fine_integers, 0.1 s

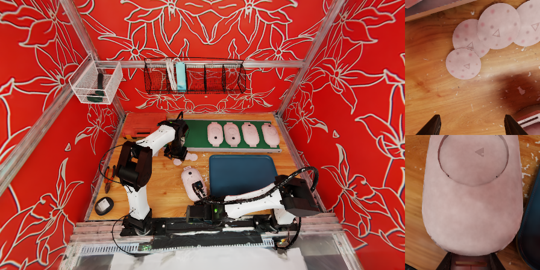R 92 42 58, 55 23 -80, 39 -92 0, 37. L 312 169 80, -3 1 -100, -28 -96 0, 65. Camera -150 61 856, 63 -4 -78, -3 -100 2
9244,4189,5827,-28123,-5660,-9229,3694,31221,16920,7958,-31008,4495,469,6498

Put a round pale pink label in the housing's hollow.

9246,4206,5832,-28103,-5651,-9231,2406,33028,17065,6863,-30610,6949,153,6458
